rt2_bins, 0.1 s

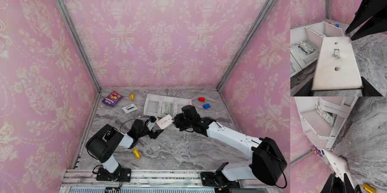R 302 -56 154, 50 47 -72, -71 -24 -66, 16. L 279 38 113, 48 -83 -28, -85 -52 9, 70. Camera -134 88 897, 65 5 -76, 5 -100 -3

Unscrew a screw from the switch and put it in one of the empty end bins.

0 130 128 123 120 140 123 212 129 130 121 131 127 114 123
